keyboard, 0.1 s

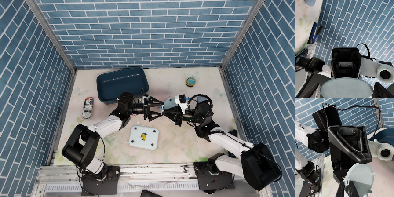R 76 738 359, -98 4 20, 20 40 89, 4. L 58 742 379, 100 7 1, 6 -92 40, 70. Camera 980, -1 86 51, 100 1 0

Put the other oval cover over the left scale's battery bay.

R> x4 L> x7
